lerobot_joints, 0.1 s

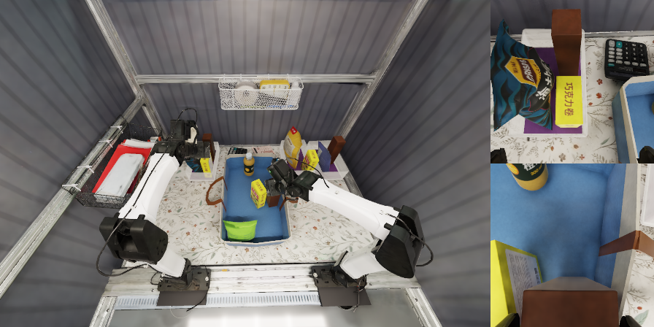R joints 41 91 74 -42 18 27, 330 -80 170, 55 10 -83, 17 -98 0, 66. L joints -6 95 96 -46 -4 -2, 459 269 281, 71 -2 -71, -3 -100 0, 88. Camera -50 61 797, 63 -1 -77, -2 -100 -1
{"right_j1.pos": 40.8, "right_j2.pos": 91.2, "right_j3.pos": 74.0, "right_j4.pos": -42.4, "right_j5.pos": 17.6, "right_j6.pos": 26.6, "right_grip.pos": 75, "left_j1.pos": -5.8, "left_j2.pos": 94.7, "left_j3.pos": 96.1, "left_j4.pos": -46.0, "left_j5.pos": -3.6, "left_j6.pos": -1.9, "left_grip.pos": 99}

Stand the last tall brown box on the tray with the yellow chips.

{"right_j1.pos": 40.4, "right_j2.pos": 92.2, "right_j3.pos": 74.9, "right_j4.pos": -42.9, "right_j5.pos": 16.9, "right_j6.pos": 26.2, "right_grip.pos": 75, "left_j1.pos": -5.8, "left_j2.pos": 94.7, "left_j3.pos": 96.1, "left_j4.pos": -46.0, "left_j5.pos": -3.6, "left_j6.pos": -1.9, "left_grip.pos": 100}
